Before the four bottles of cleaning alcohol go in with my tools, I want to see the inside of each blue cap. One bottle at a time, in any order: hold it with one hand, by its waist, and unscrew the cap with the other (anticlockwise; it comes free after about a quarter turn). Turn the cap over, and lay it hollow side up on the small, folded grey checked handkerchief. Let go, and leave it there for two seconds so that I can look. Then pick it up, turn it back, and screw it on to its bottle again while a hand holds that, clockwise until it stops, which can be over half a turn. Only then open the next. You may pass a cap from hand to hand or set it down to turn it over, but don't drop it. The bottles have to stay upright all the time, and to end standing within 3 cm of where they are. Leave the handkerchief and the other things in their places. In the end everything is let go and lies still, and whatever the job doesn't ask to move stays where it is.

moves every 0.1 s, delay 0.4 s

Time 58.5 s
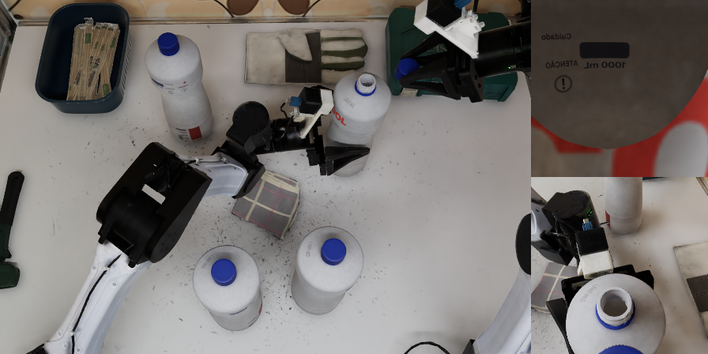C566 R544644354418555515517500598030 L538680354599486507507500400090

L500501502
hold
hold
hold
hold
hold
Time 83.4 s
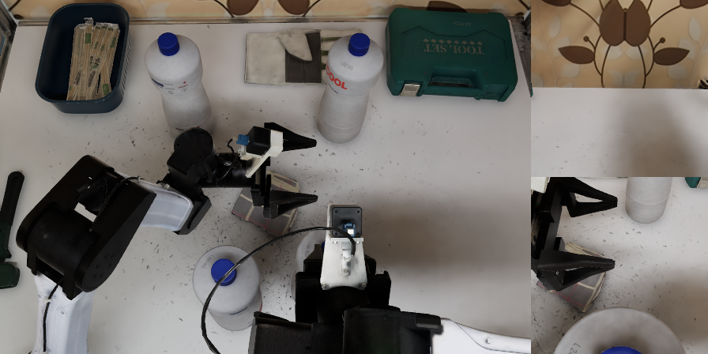C566 R518654293499563578600496504030 L517677332600496500500499400090

R503476507509501503490
R503476508509501504490
R502478508509501504490
R502481508509501504490
R502484508508501503490
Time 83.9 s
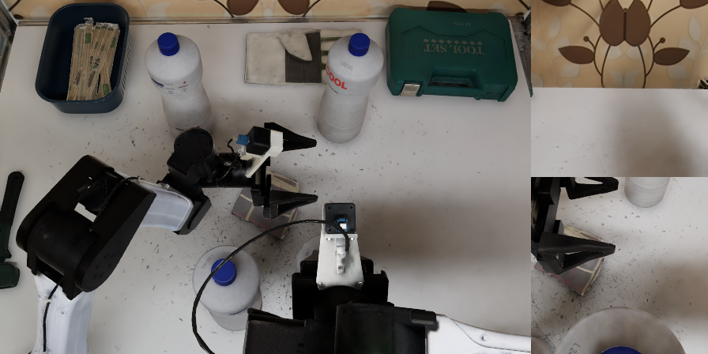C566 R518653292500567574600495505030 L517677332600496500500499400090

R502486507507501502490
R502489506506501502490
R501493503504501501490
R500497502
hold
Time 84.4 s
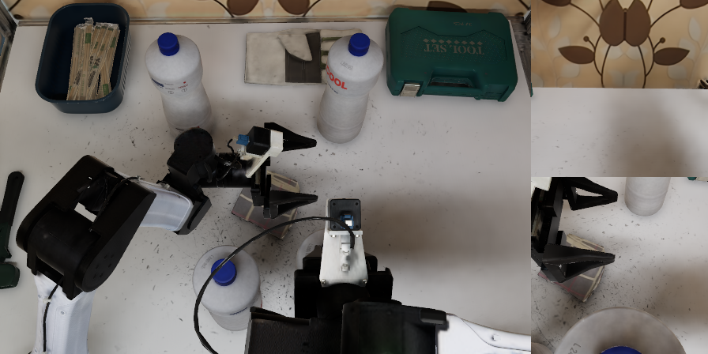C566 R518650293499565576600496504030 L517677332600496500500499400090

hold
hold
R499502500
R499502500
R499502500
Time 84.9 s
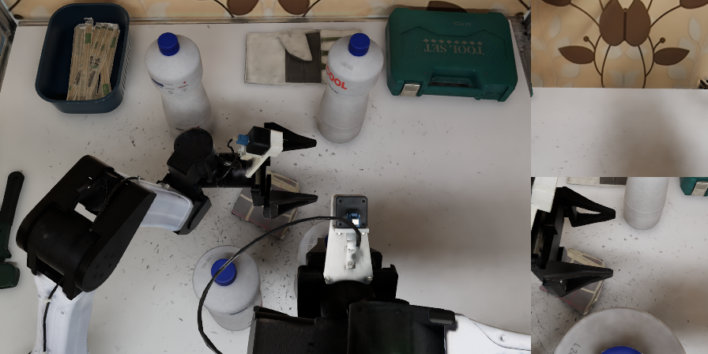C566 R519647294499561579600497504030 L517677332600496500500499400090

R499502499
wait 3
R499495500
R499489500
R503490502
R509495505
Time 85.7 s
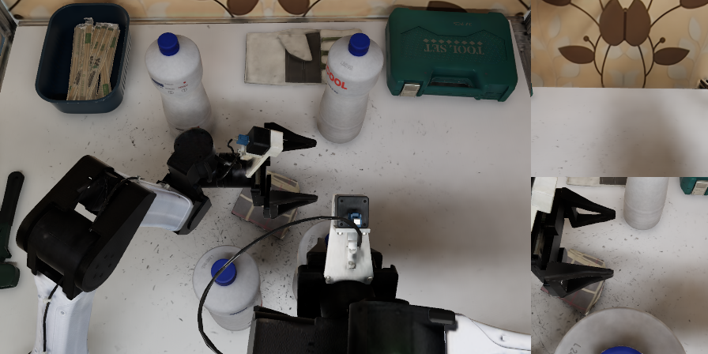C566 R519647294499561579600498503030 L517677332600497500500499400090

R517500509
R525501514500500498490
R532501520499500498490
R533501524499500499490
R520502518
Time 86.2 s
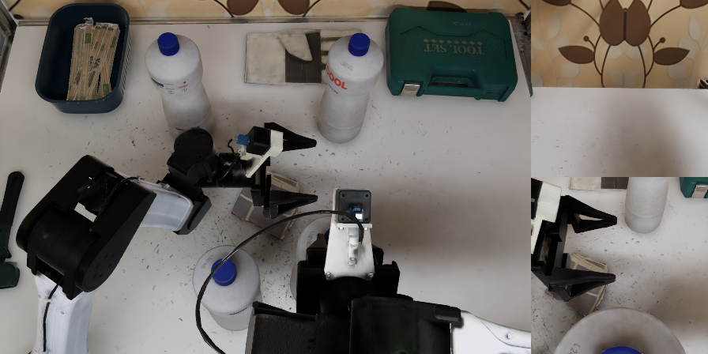C566 R519644295499561579600499502030 L517677332600497500500499400090

R513505520498496500490
R508506524497495500490
R502507520497495502490
R500503526498495503490
R497503531498494504490
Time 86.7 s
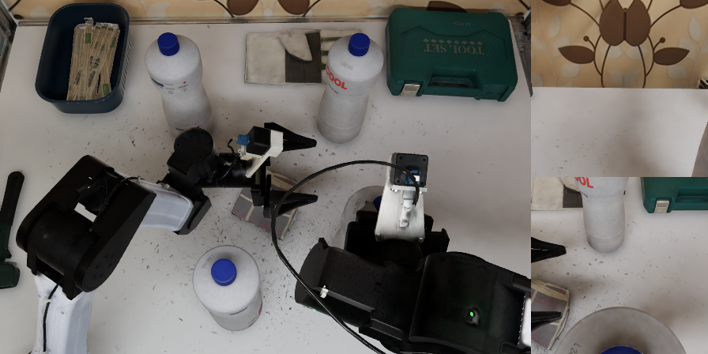C566 R534643305507559580600495495030 L517677332600497500500499400090

R492503526498494506490
R488501528500493506490
R482501528500492505490
R480502530500492507490
R480502526500493507490
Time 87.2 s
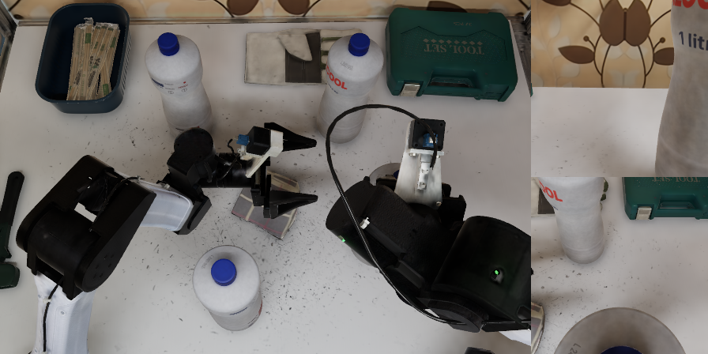C566 R543644317514561578599493488030 L517677332600497500500499400090

R478498523501492508490
R477496520502492509490
R476495521502493509490
R477492520503493509490
R477490519503494510490
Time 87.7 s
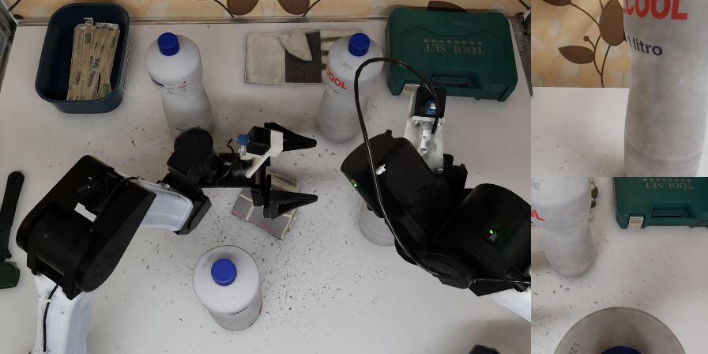C566 R543646324515562577599490489030 L517677332600497500500499400090

R478489518504494510490
R478488518504494510490
R478489518504494510490
R478489516504493510490
R478489513505493510490
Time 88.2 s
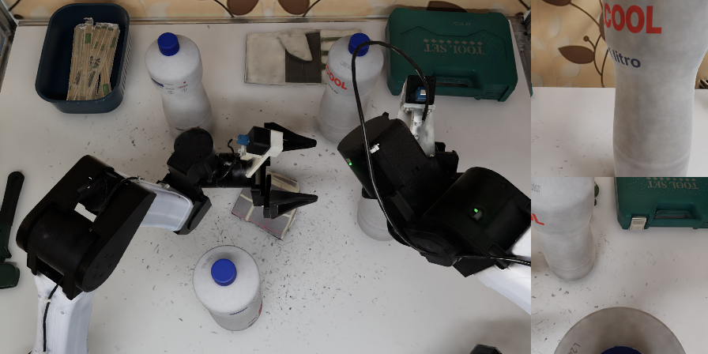C566 R543648328516564575599488489030 L517677332600497500500499400090

R479489511505493510490
R479489510504493510490
R480490509504493510490
R480490509504494510490
R481490509504494510490
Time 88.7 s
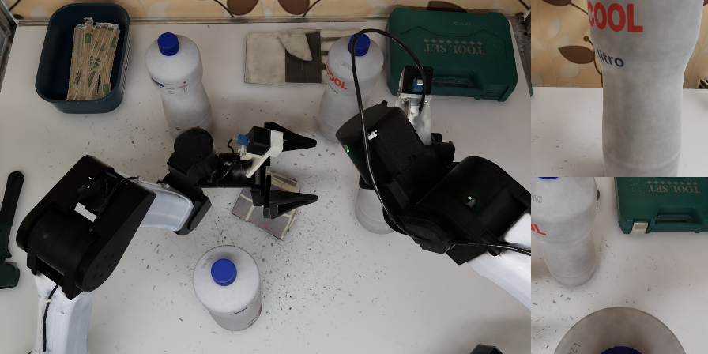C566 R542648331516564576599489489030 L517677332600497500500499400090

R484490508504496509490
R488491506504497507490
R492493505503499504490
R496496503502500502490
R498498501
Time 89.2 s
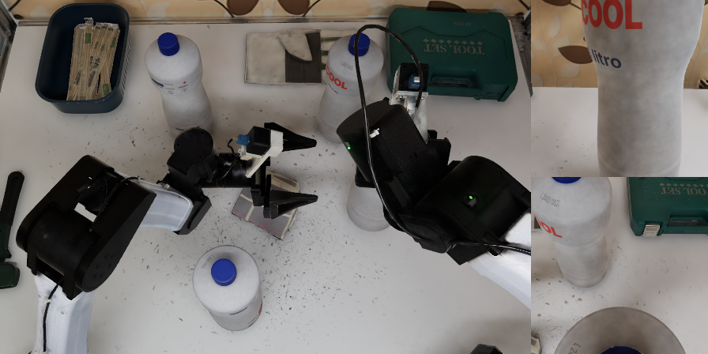C566 R539647332509564576600494493030 L517677332600497500500499400090

hold
hold
hold
hold
hold
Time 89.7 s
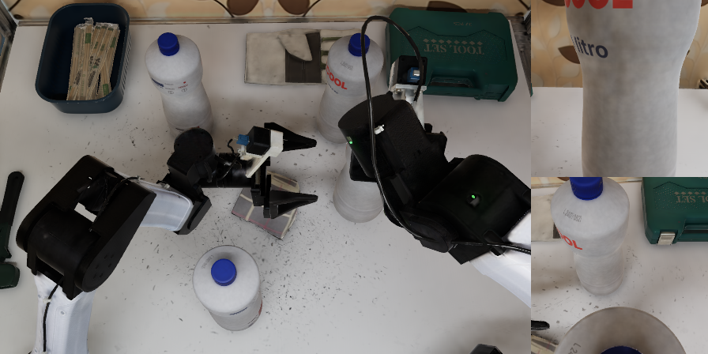C566 R537645333506562578600498494030 L517677332600497500500499400090

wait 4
R502509500 L500500497
R502518500 L500500494
R502521500 L515500494500500498500
R502518498 L530497496501500495500
R503508498 L533495500502499494500
R502502499 L534499505501497494500
R502500499 L529504508499496495500
R503500497 L526505510499496496500
R504501497 L521504510499496496500
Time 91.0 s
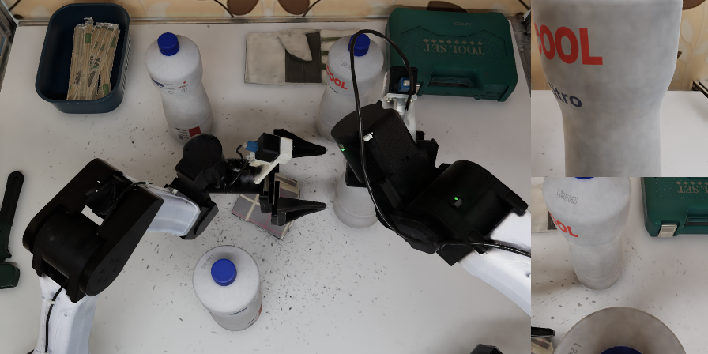C566 R536651333507563577600496494030 L522676328600495497497500400090

R504502496 L518504508499496497500
R504502496 L516505506499497497500
R503500497 L515506505499498497500
R503498498 L513506505499498497500
R501498499 L511506506499498498500
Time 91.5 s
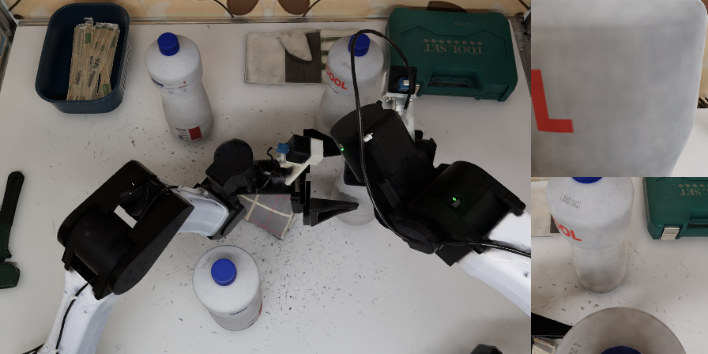C566 R536651334507563578600497494030 L533675329599490498498501400090

L510506506499498498500
L511506506
L510507506499498498500
L507508506
L505508506
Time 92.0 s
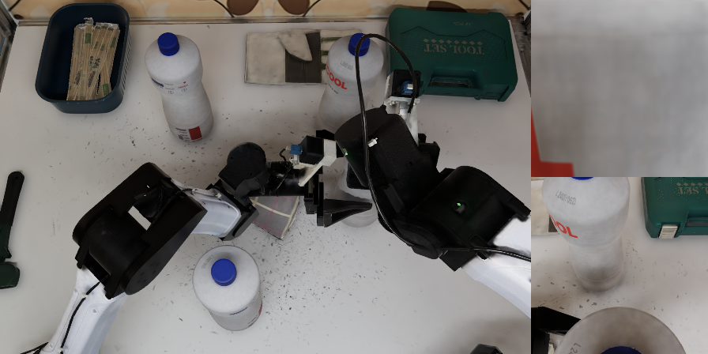C566 R537651333506562578600497494030 L538675328599487498498501400090

L503508506
L502507506
L502507506
L502507506
L502506505
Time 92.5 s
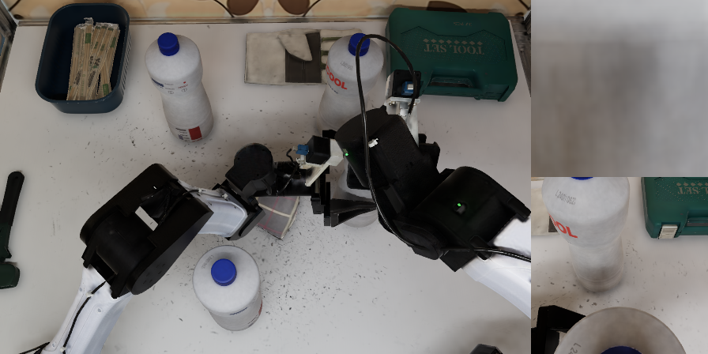C566 R537651333506562578600497494030 L540675329599486498498500400090

L501503503
hold
hold
hold
hold
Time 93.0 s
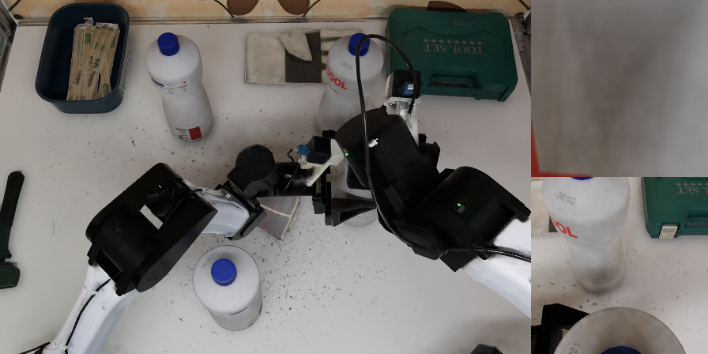C566 R537651333506562578600497494030 L540677330599486499499500400090

hold
hold
L500501500500500501470
L500501500500500501470
L500501500500500501482
L500501500500500501483
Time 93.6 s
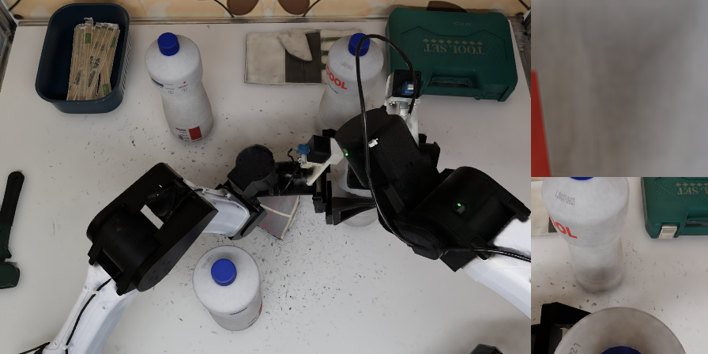C566 R537651333507562578600497494030 L540677330599485500500500400090

L500501500500500501483
hold
R500500500500497500490 L500496500
R500500500500494500490 L500490500
R498501500500486501490 L500490500500501500490
R496500499500477500490 L499488499500502500490
R494498498500470499490 L499486498500504499490
R492496497500467498490 L499484498501505498490
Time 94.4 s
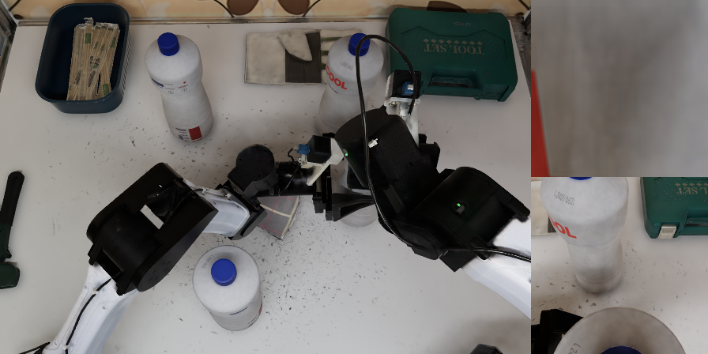C566 R537651333507562578600497494030 L541677330599486500500500400077

R490495498501465498490 L498482499501505497490
R488496498501464498490 L496483499501505497490
R486498497501462498490 L495485499502505497490
R485497496501462498490 L495485499502505497490
R485497495501461499490 L495484499503506496490
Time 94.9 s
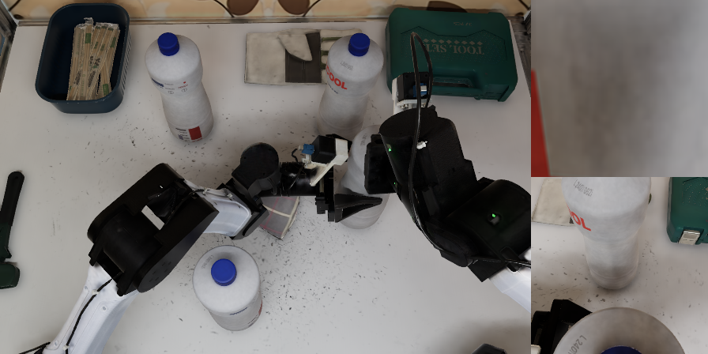C566 R539652333489563577599500514030 L542678330599488499499498400077

R485497493502461499490 L495485499504506496490
R486498492501460499490 L496486499504505496490
R487499492501461498490 L497487500504504496490
R487501492500461498490 L498490500504503496490
R488503490499461498490 L498491499504504496490
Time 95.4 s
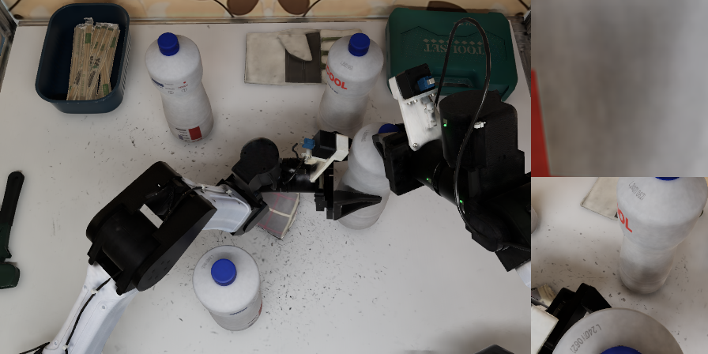C566 R538652334461562568587502549030 L541677330599489494494495400077

R489504489499461499490 L499492498504504497490
R490503487499461500490 L499492496504505497490
R490503486499461501490 L500492496504505497490
R491502485499462502490 L501492496504505496490
R492502485498462503490 L501491495504504496490
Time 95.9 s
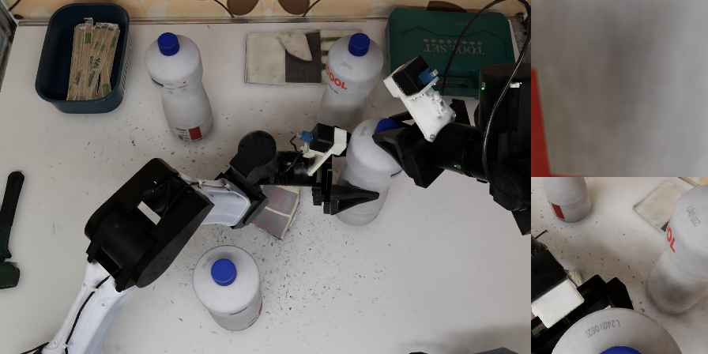C566 R537650334440562550564500577030 L541676331599488491491496401077

R492503483497463503490 L501491494504504496490
R493502483497463504490 L501490493505505496490
R493502481497464505490 L502489493505505496490
R494497481496472509490 L502493494505504496490
R494493480494482513490 L502497493505503496490
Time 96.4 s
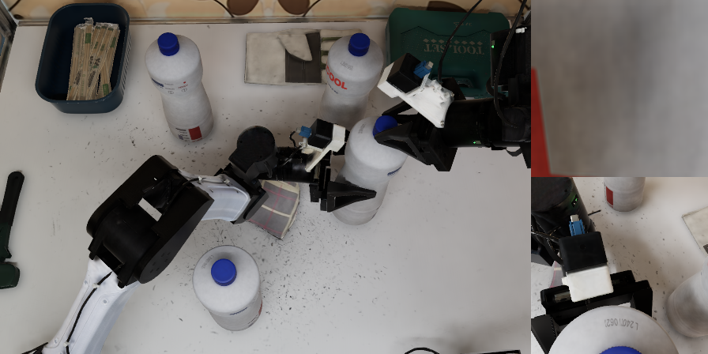C566 R536650335428564525531497595030 L540677332599488488487494401077

R494486478491489520490 L502498493507502495490
R491482477488492525490 L503497496507501494490
R479481479479495529490 L504499498506499495490
R470482482472498529490 L504501500504498496490
R470486484470499526490 L504501502502497497490
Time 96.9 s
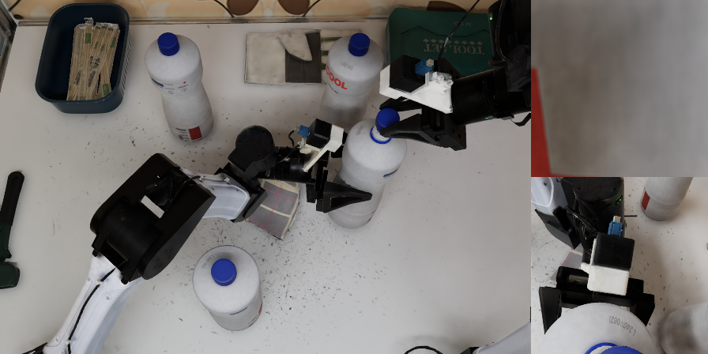C566 R537648336425565512505487599030 L539679331598489483482493402077

R470490485469499523490 L505502503501497498490
R471492485471499521490 L505502503501496498490
R473494486472499520490 L506502504500496499490
R475496486474499519490 L506502504500496499490
R478498487474499518490 L506502504500496499490
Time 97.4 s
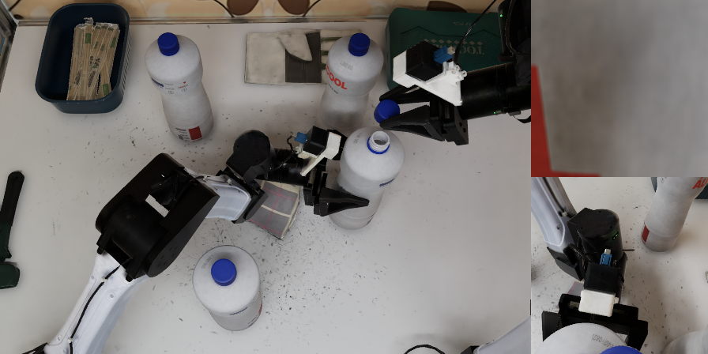C566 R534643336416553509505492600030 L539679329597487479479499402077

R478500487474499517490 L506503505500496499490
R479500486474499516490 L506503505500496499490
R480501485474498516490 L505503504500496499490
R484501483476497515490 L504503504499496499490
R487501482478496514490 L503503505499496500490
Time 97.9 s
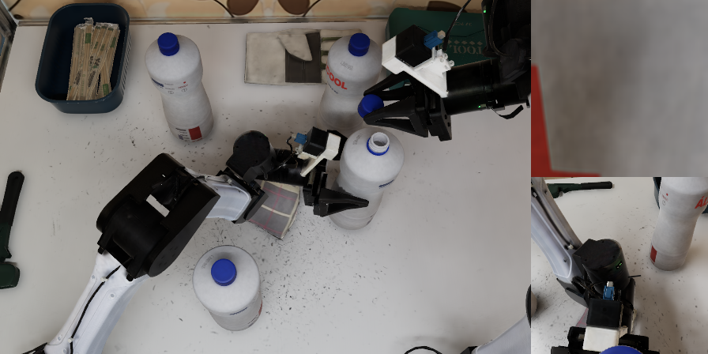C566 R529641337412547507508501600030 L539680329597486479478499402077

R488501482479496513490 L502503504499497500490
R488502481479496512490 L501503504
R489502481480495512490 L500503503
R490502482481495511490 L500503503
R493500484484496510490 L500503502
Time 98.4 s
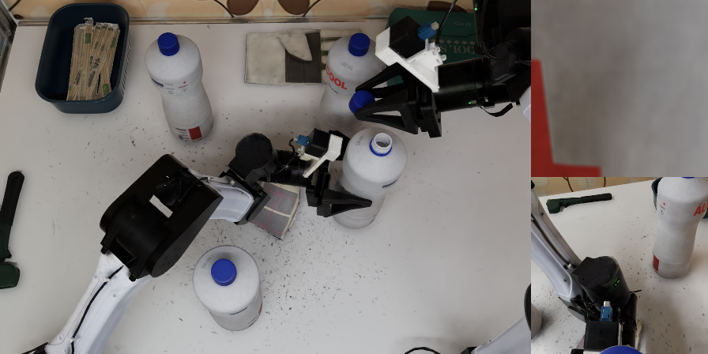C566 R526640338410543507511507599030 L540680329597485480480500402077

R495496486488497508490 L499503502
R496492487492498506490 L499503502
R497492491496499505490 L499503502
R498495495498499503490 L500503501
R500497497 L500503501
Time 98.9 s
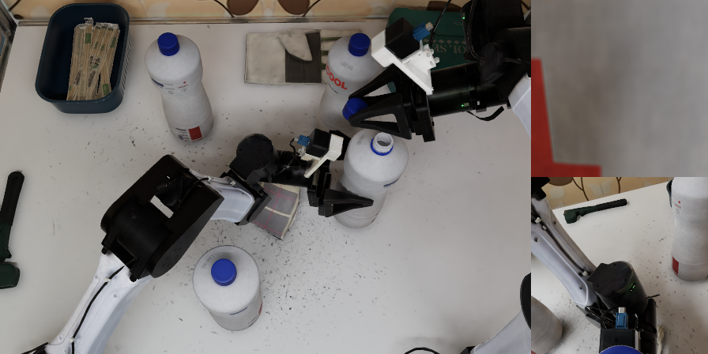C566 R524642336408538499507521597030 L541680330597485481481500402077

R500498499 L500503501
L500503501
L500503500
L500502500
L500502500
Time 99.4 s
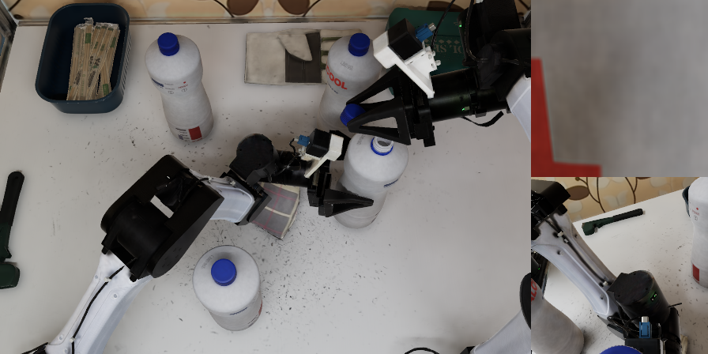C566 R523641333406533496505527596030 L541680330597485481481500402077

L500502500
L500502500
L500502500
L500502500
L500502500499500501514
L500502500499500501514
L500502500499500501512
L499501497
L499501497
L499500497
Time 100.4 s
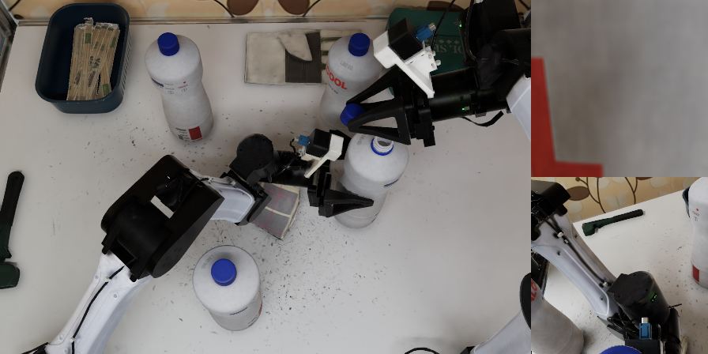C566 R523641333406533496505526596030 L541680330597485483483500402089

R491496502494502504490 L486501500500502502500
R482493505487504508490 L473501503501502504500
R477490505480505512490 L459500505501502506500
R478487505477506515490 L451492507503502505500
R485487505481505513490 L462480505506502502500
R487483506481505514490 L466467499509500500500
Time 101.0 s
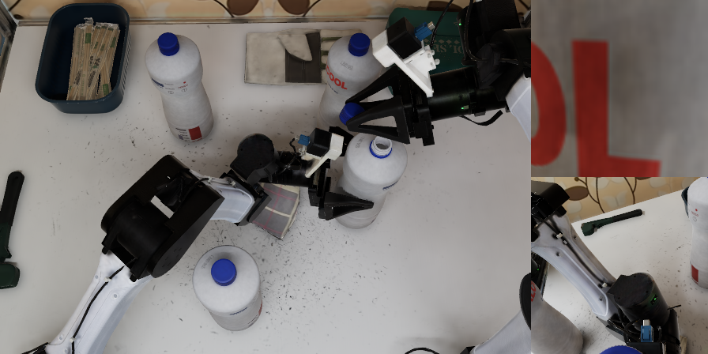C566 R521640334406533496506528596030 L539683331598487484483497401090

R487481506480505515490 L467461492511498499500
R489484504483504513490 L473463488510498499500
R490481504484503513490 L473456491512495498500
R492478506485503513490 L473455493512491498500
R493480504485503512490 L474456492511490498500
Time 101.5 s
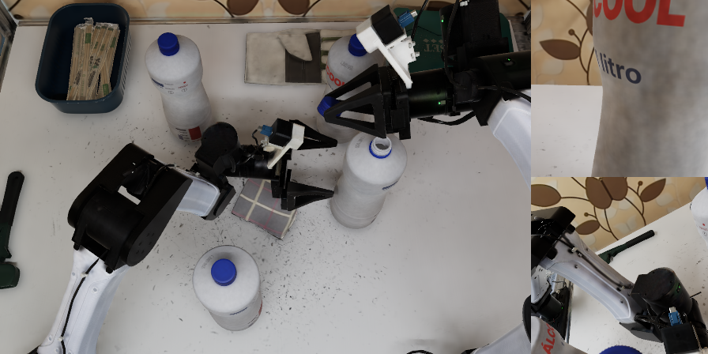C566 R515638335402521497508549587030 L524684336599494490490494401090

R493479504485503512490 L475450494512488497500
R493478503486503513490 L476449495512486497500
R494478502486503513490 L476450495511485497500
R495477502487504512490 L477448494512485496500
R497476503487505512490 L478448495511484496500
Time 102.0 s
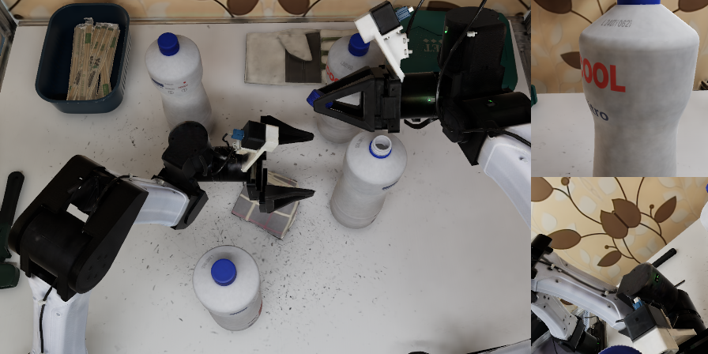C566 R511635336400509500506568573030 L514672333600496501501504400090

R497479503487506512490 L478450494510484497500
R498482503485506512490 L479449494510483497500
R498484504484507513490 L481448494510483497500
R499486505484507512490 L484454494508484497500
R500488506484507512490 L488459495507485497500
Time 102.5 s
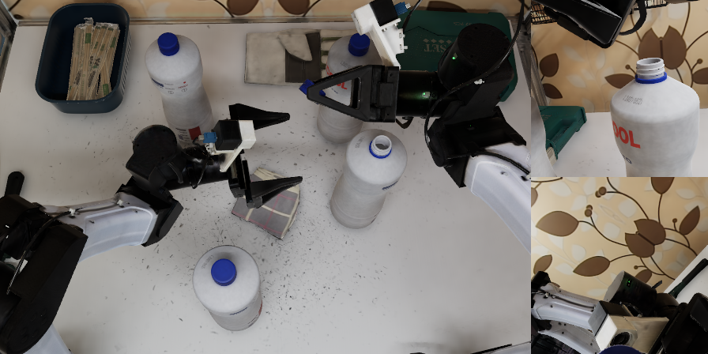C566 R508629336400496503498582557030 L506654331597492522523517404090

R500489506485507512490 L491466495506486498500
R501491505486507511490 L492471495505488498500
R501492505488506510490 L492472495506489498500
R502493504492506508490 L493477495505493498500
R503493504494505507490 L496476495505495497500
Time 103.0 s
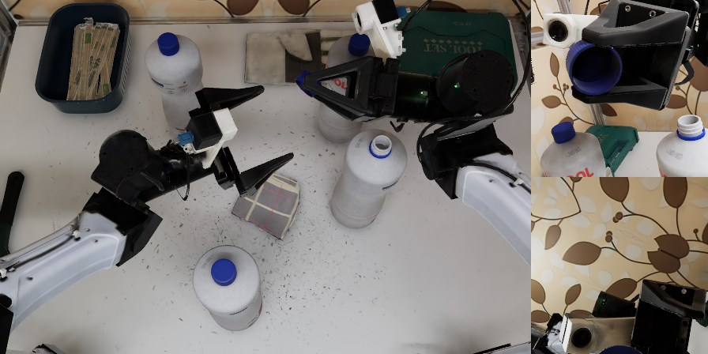C566 R507625337401487509492590542030 L500638331590486540543525413090

R503495503495505506490 L498475494506496497500
R503494502495505506490 L499472493506497496500
R502495501495505506490 L499467492508498495500
R502494501495504506490 L498464492508498495500
R503494501496504506490 L498463491508498495500
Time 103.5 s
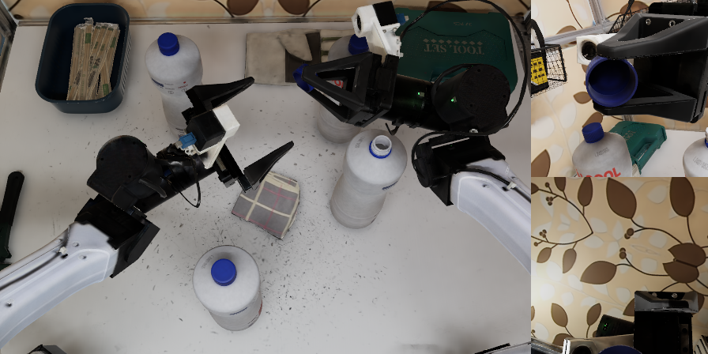C566 R506623338403481515486595529030 L499635332584487553554527420090

R503495501496504506490 L499464490508498495500
R503496501498504505490 L498467490508500495500
R503496500499503504490 L498471490507501495500
R503495500500503503490 L497473490506502495500
R504495500501503503490 L497473490506503495500
